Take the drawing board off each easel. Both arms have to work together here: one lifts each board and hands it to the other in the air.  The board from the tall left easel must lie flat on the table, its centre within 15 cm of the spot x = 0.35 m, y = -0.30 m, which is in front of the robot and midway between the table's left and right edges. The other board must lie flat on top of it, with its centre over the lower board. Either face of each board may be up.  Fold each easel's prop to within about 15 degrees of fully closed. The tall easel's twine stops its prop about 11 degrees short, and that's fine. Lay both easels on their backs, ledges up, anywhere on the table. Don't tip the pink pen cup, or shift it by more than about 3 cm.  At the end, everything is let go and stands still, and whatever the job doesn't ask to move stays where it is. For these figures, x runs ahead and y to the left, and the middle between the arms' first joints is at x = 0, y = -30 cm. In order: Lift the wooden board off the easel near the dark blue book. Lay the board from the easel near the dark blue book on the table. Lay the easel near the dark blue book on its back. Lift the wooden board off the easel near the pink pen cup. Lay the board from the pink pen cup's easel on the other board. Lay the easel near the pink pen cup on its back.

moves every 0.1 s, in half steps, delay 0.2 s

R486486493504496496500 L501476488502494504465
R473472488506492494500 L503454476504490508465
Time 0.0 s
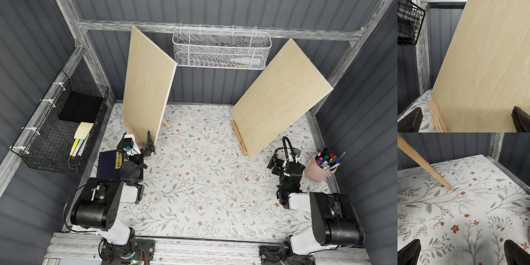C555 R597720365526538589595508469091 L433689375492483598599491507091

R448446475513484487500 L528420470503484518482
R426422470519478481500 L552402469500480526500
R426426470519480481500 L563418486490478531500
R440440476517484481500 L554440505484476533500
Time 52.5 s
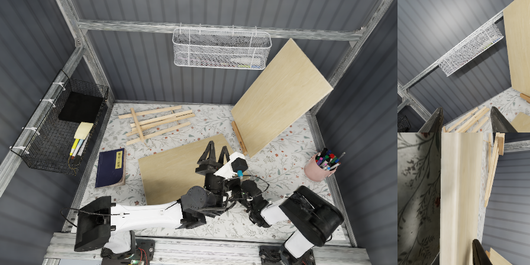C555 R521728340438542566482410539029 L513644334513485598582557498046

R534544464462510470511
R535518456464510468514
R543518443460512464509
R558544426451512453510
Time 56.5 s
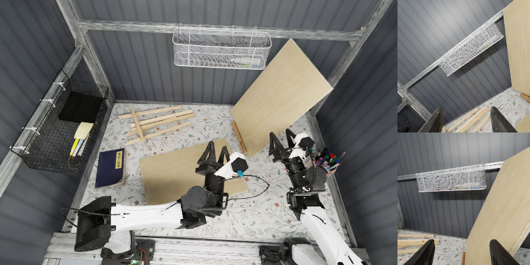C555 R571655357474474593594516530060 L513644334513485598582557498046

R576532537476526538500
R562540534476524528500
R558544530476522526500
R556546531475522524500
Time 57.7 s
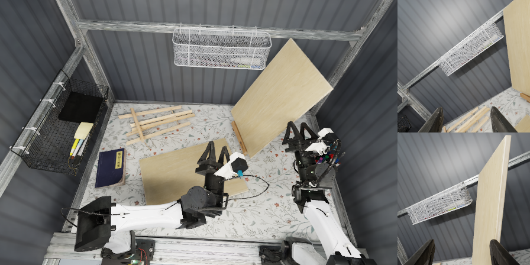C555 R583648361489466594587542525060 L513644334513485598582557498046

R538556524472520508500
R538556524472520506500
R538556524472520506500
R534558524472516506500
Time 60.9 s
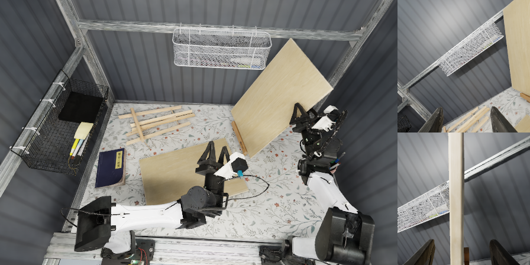C555 R593647384489472596586546523060 L513644334513485598582557498046

R499506524496502502460
R503510512496504502460
R501508510496502500479
R499510510496500500493
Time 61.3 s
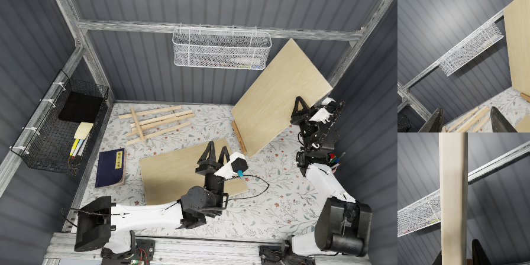C555 R592646388490472595586546523008 L513644334513485598582557498046

R499508510496500500492
R498508508496500500492
R500480496506500502492
R499452482518500501492
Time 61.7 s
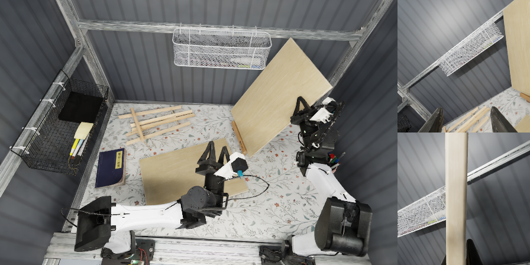C555 R593646388490472596586546522009 L513644334513485598582557498046

R499446478520500501492
R500424464528502500492
R501402448536502500492
R502400442538502498492
R504400434538502498492
R506394430538504498492
R508388427538504498492
R506382430536502496492 L500498500500500500510
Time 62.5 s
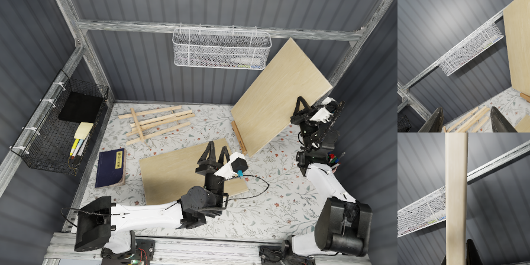C555 R592646387490472595586546522009 L513644334513485598582557498046

R506378432534502494492 L500500500500500500510
R509378415530502492492 L500500500500500500506
R509380421532502494492
R513382411530504492492
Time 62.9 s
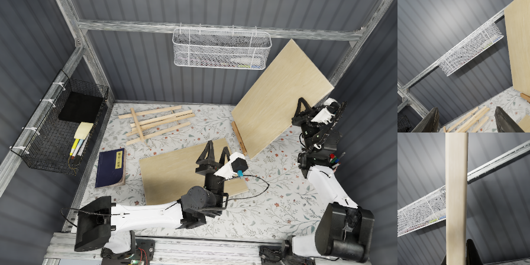C555 R593645385491475596586546521009 L513644334513485598582557498056

R512386401526506496492
R508390409528506496492
R510392401526508498492
R509388393524514505492 L521512487496504502500
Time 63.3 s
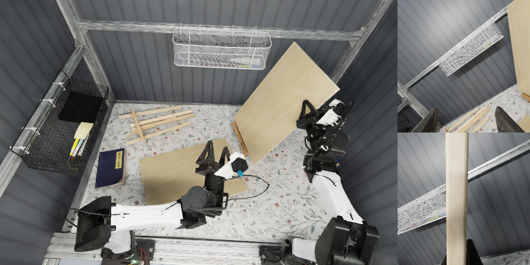C555 R595642378492480598587547517009 L513644334513485598582557498056

R506392405528512504492 L521512489496504502500
R507386393527518510492 L541524477494508504500
R509392417531516508492 L531514482496508502500
R505382418533518512492 L547518477494508500500
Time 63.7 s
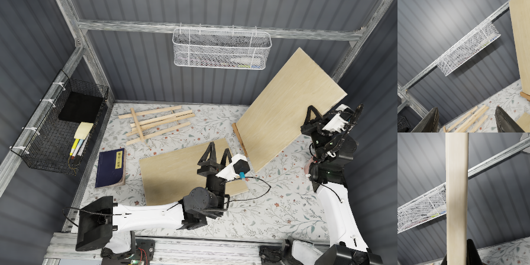C555 R595640370496485599587549511009 L515647333514487598580560496056

R499372420535520514492 L559520476494508500500
R500372430537518514492 L549512479494506496500
R502364428537518514492 L549514479494506498500
R504366436541512512492 L523500489496504494500
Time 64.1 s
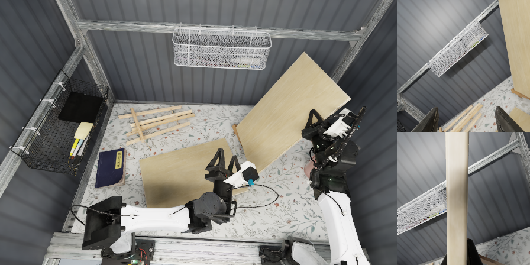C555 R594638365503489599585552503009 L524652329520491598576564491056

R506370439543510509492 L516490493498502492500
R501360446543510513492 L529496490498504492500
R501356448547510511492 L527494490498504492500
R507344445553512509493 L523494491498504492500
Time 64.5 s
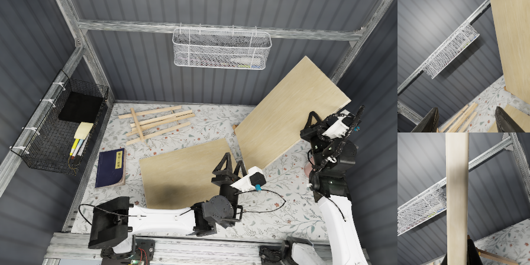C555 R593640364506496600584555497008 L527654328521492597575565489056

R515332445559512508492 L510490493500502492500
R519324445563512508492 L504484496499500490500
R521324445565512508492 L504482496499500490500
R519326445564512506492 L504482496499500490500
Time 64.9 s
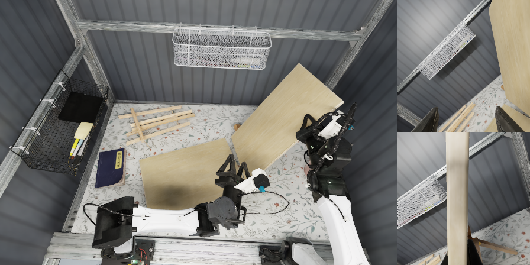C555 R591642364506501600583555494008 L529656328522493597575565487056

R513330447564508504492 L504484496500500492500
R505340452560504502492 L502492498
R492354462555502507492 L520506495500502498500
R483378477545500509492 L534514494498504502500
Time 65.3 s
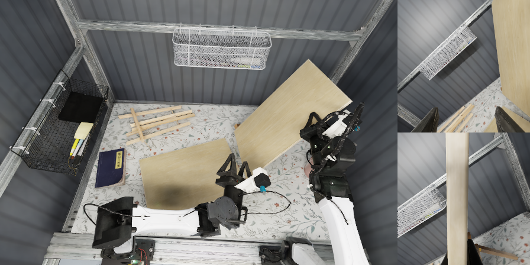C555 R594634360513494599581557492008 L530653327522493597577563487056

R477404491535500510492 L544518495498506502500
R476426501527500508492 L538516498
R479446509520500507492 L532514502
R485460515514500505492 L528512500500504504500
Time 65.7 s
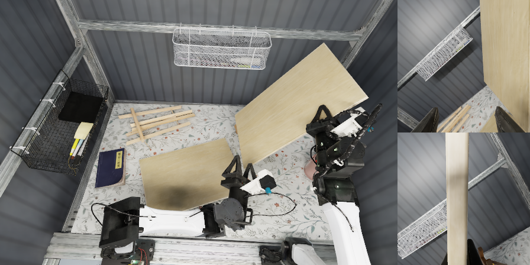C555 R592622357516484597579562497008 L535656327523493597577562486056

R489472519512502505492 L524510501500506504500
R491476519512500503492 L516506501500504504500
R489474515514500503492 L516504501
R489466513516498503492 L520506503500506504500
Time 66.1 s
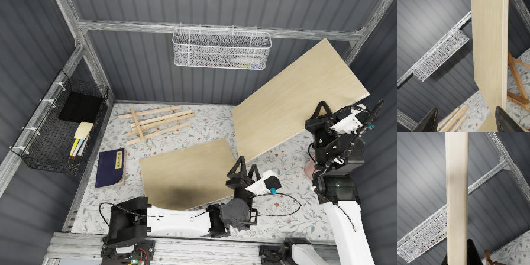C555 R591620358518486597577564495008 L538658327524494597576563485056

R487458511520498503492 L522510503500506504500
R485452511522498503492 L520512505500506504500
R487454509522496503492 L514508503
R487456509522496503492 L510504503
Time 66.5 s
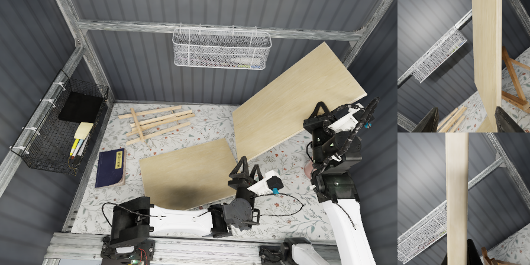C555 R591621358521488597577564492008 L540659327525494597576563484056

R489460509522496501492 L506500504
R489464511520494501492 L506500504
R487464511520494501492 L506502502
R487464511520494501492 L506500502
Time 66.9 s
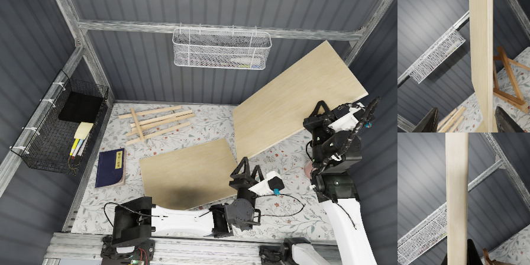C555 R591620358522488597576564491008 L541659327525494597576563484056

R489462509522494501492 L504500502
R490456503524494501492 L504500502
R494450494524496501492
R495450490524498501492
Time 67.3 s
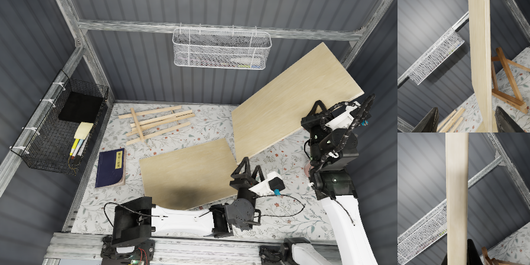C555 R590622361521490597576564491008 L542659327527494596575564483056

R497454490522498501492
R500460492520498501492
R502464492518500501492
R502464492518500501492
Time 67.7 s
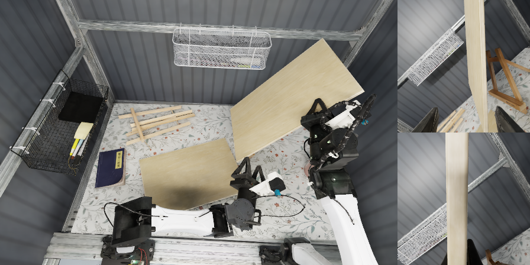C555 R589620361519486597576564494008 L542659327527494596575564482056

R504466492516502501492
R504466492516502501492
R504466492516502501492
R504466492516502501492 L519500523504494498500
R504466492516502501492 L541502542506488494500
R504466492516502501492 L551502551508486494500
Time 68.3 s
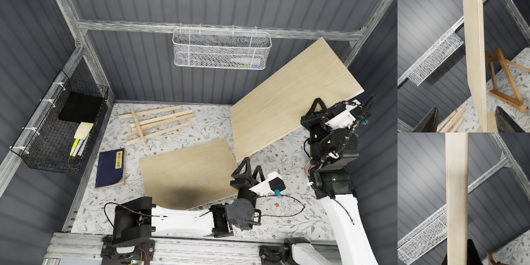C555 R589620361519486597576564495008 L543659327527494596575564483056

R504466492516500501492 L544500559508488494500
R502466492516500501492 L534488562508490494500
R502466492516500501492 L524478557505492492500
R502466492516500501492 L515480553506496496500
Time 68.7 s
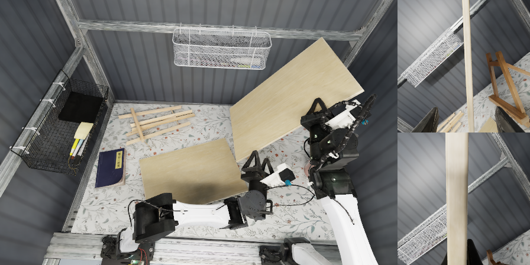C555 R589620361519486597576564495008 L552661337519491598577563490056

R504466492516500501492 L513488543
R502466492516500501492 L512494537
R500466492516500501492 L514498531
R500466492516500501492 L514502525
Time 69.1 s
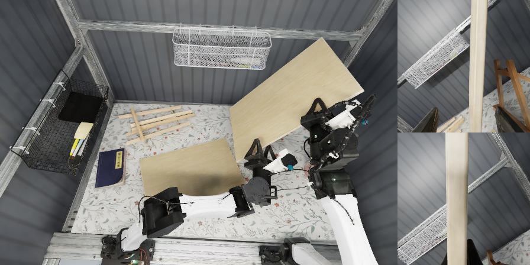C555 R589620361519486597576564495008 L553658347516488598580560495056

R502466492516500501492 L513504519
R502466492516500501492 L513506517
R502466492516500501492 L511506515
R500466492516500501492 L511504515
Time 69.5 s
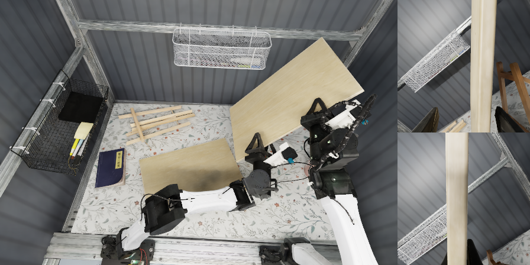C555 R589620361519486597576564495008 L554657351516488598579561494056

R500466492516500501492 L509504515
R500468492516500501492 L509504513
R502466492516500501492 L508506507498502500460
R502466492516500501492 L506506502498502500460
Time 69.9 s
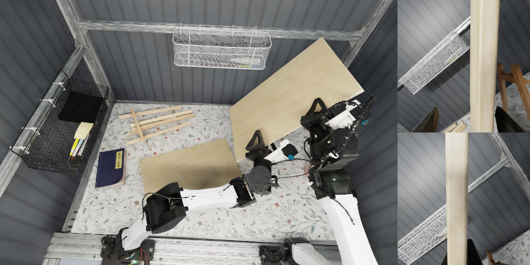C555 R589620361519486597576564495008 L555657353516488598579561494056

R502466492516500501492 L506506498500502500463
R500470494516502499492 L500500498500500498483
R502470494514502499492 L498496498500500496492
R504472494514502499492 L496496498500500496492
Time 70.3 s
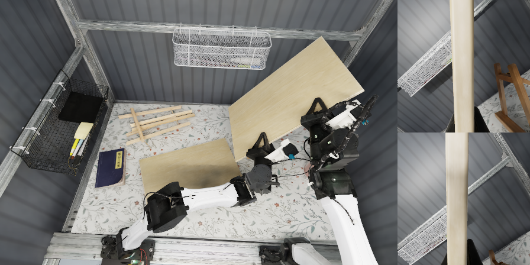C555 R589619360518485597576565496008 L556658354518489598578562493009

R506472494514502499492 L498496498500500496492
R504472494514502499492 L496496498
R502472494514502499492 L496496498
R502472494514502501492 L496496498
R504472494514502501492 L496496498
R504472494514502501492 L498498498
R504472494514502501492 L498498498
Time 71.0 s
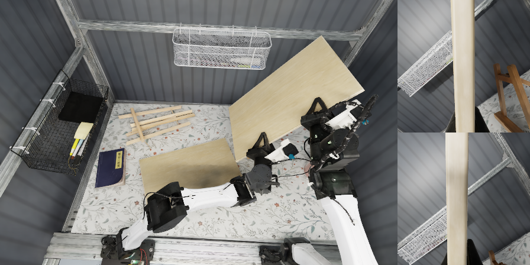C555 R588619360518485597576564496008 L556658354519489598578562492009

R502474496514502501492 L496498498
R504474496514502501492 L496498500
R504472496514502501492 L496498500
R504472496514502501492 L496496500
R502470494514502501492 L496496500
R504470496514502501492 L496496500
R504470496514502501492 L498496498
R504470494514502501492 L498494498
R502470494514502501492 L496494500
R504470494514502501492 L496496500
R504470494514502501492 L496496500
R504470494514502501492 L498494498
R502470494514500503492 L498496500
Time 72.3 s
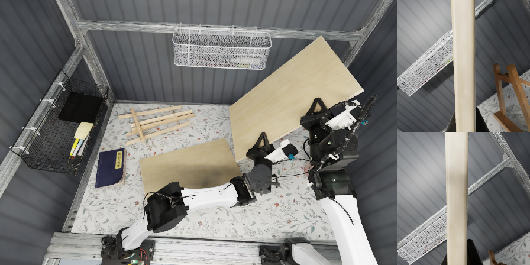C555 R588619360517485597577564496008 L556659354519489598579561492009

R504470494514500503492 L498494500
R502470494514500503492 L498494500
R502470494514500503492 L498496500
R502470494514500503492 L498496500
R502470494514500501492 L498496500
R502470494514500501492 L498496500
R502472494514500501492 L494470496505500490492
R502476494514500501492 L490442493509502479492
R502478494514500501492 L485420491512504471492
R502482496512500501492 L479402489514506461492
R502486496512502501492 L479400489516506459492
R502490496510502501492 L479398487515506457492
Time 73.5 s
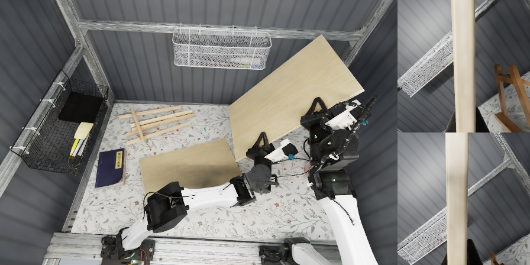C555 R588618360517483597576565497008 L556658354519488597578562493009

R501494490510502499540 L479402487515506457492
R499500484508502500540 L479408487513506455492
R488526465498498496540 L483430491510504463492
R470594472469494488529 L496448494510508471492
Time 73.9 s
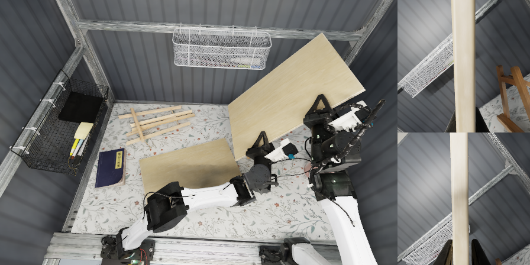C555 R591607354522466591572569507046 L554657354515487598579562496009

R463636514451492483522 L504446492512512473492
R461646552441490480508 L507442492514514473492
R465646578438492476500 L509434489514516471492
R462654595432490474500 L511432491516518469492
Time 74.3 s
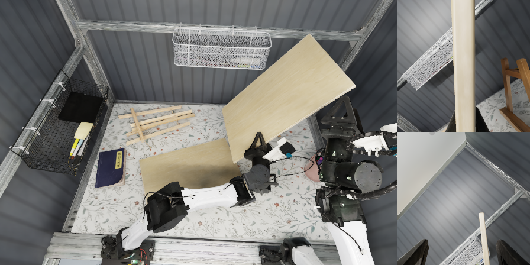C555 R592599337527453584569571518074 L552659354511489599578562498009

R462652593434490474500 L511430491516518469492
R461648591434488474500 L511430489516518469492
R463638582438488476500 L511432489516518469492
R462620530447490479500 L514450493513514477492
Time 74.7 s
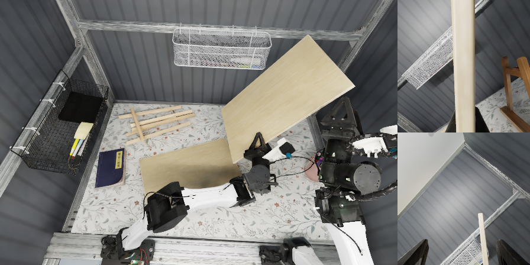C555 R592604341527457586570570513074 L552659354511489599578562498009

R467598478459492484500 L512472497507510486492
R475578451467496490500 L510486499505506492492
R496550434473506488500 L500506500498502500492
R504546438471514482500 L492522498495498510492
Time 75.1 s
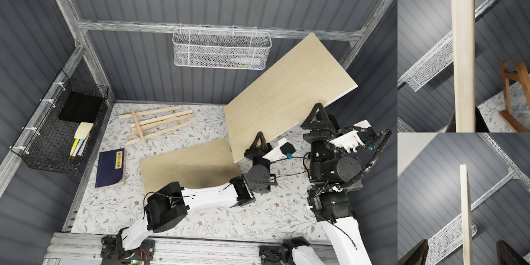C555 R585614342517467593574567510074 L553658354513488598580560497009

R512542465462522468500 L476536493489494521492
R519534487455528457500 L459544488486490527492
R521526509451530451500 L437536480482486533492
R513520517449526447500 L420512471484484529492
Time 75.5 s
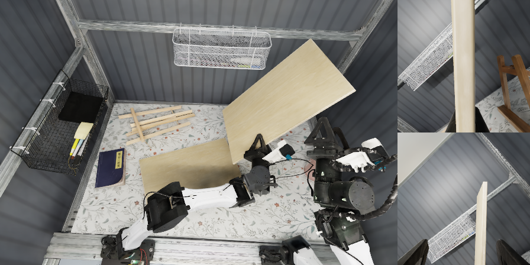C555 R585612332519467592579561505074 L553666354513494599573568495009

R498534536445520447500 L403482458487484523492
R489550549443518447500 L395464452491484517492
R488558541449514457500 L409454461496482504492
R486562541451512459500 L406458464498480504492
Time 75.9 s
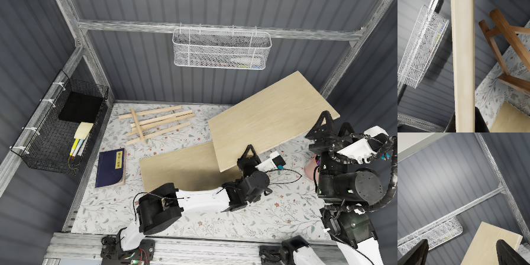C555 R584607335523475594589544490074 L544676350513507599551585487009

R486556539454510461500 L398472466499476510492
R488546533458508465500 L396482466499476514492
R482552539456508465500 L388482467499474518492
R481560543456508463500 L382478467501474516492
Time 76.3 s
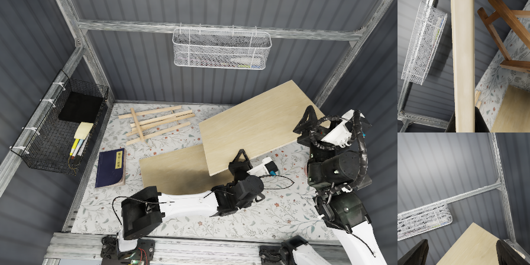C555 R580611344522485596595527483074 L536674344512512598542589484009

R484556537458508465500 L386474471503474512492
R484560539458508463500 L378470473507472512492
R482562541455510461500 L374470476509470511492
R490550529462508466500 L382474479509470511492
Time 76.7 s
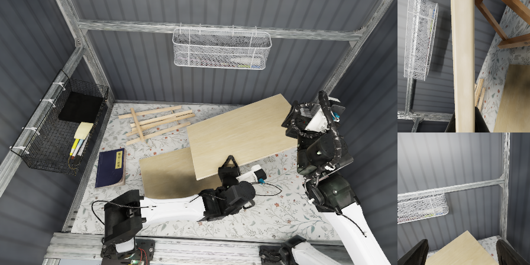C555 R574617353522495597597510479074 L525676339512518598531593479009

R492554531460510464500 L379480479509472513492
R494558534459512460500 L374488478509472515492
R496552528462510464500 L382492479509474515492
R496560532460510462500 L382496477507476520492
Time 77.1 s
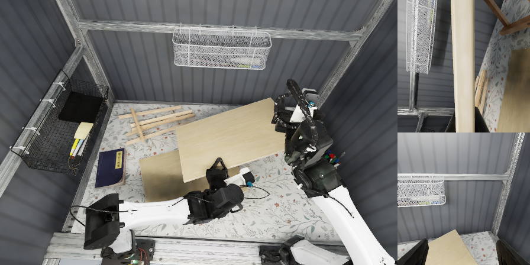C555 R570621361524503597597494476074 L514675336511520597527594478009

R500560532457512461500 L382500477507478516492
R503550522464512464500 L395496480509478511492
R502560528460512462500 L393504483507478510492
R504568530457512459500 L393512485506480508492
